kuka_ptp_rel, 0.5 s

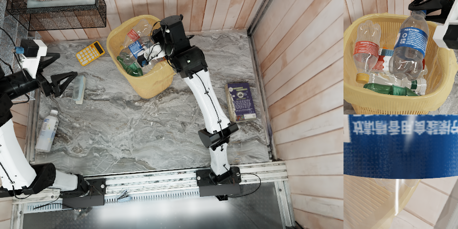R joints 23 120 144 -59 -2 -104, 504 -84 371, 74 36 -57, 41 43 81, 29. L joints 1 98 140 -78 49 25, 350 187 488, 56 -73 -39, -78 -62 6, 80. Camera 21 -95 1075, 26 -2 -97, -8 -100 0

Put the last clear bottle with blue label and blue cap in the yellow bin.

R: PTP_REL {A1 -0.04, A2 2.58, A3 1.01, A4 -1.68, A5 -0.22, A6 -2.70}
R: GRIP(5.1)
L: GRIP(79.9)
